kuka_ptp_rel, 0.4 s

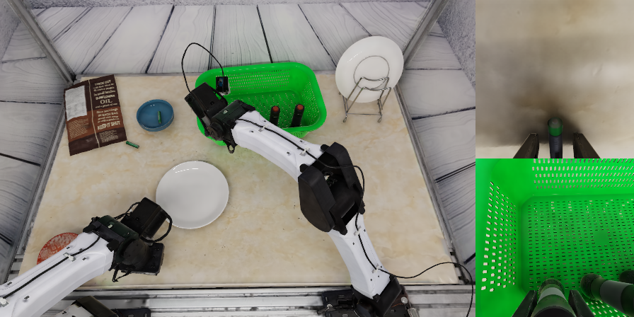R joints 39 133 117 -42 28 34, 491 -8 107, 66 -8 -75, -8 -100 4, 27. L joints -35 72 32 -51 1 -26, 136 213 14, 0 0 -100, -16 -99 0, 27. Camera -24 -5 800, 49 -3 -87, -8 -100 -1

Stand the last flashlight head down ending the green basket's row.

R: PTP_REL {A1 0.02, A2 0.30, A3 0.17, A4 0.07, A5 0.18, A6 0.24}
R: GRIP(43.8)
L: PTP_REL {A1 -0.39, A2 -0.03, A3 -0.03, A4 0.02, A5 -0.25, A6 0.11}
L: GRIP(17.7)
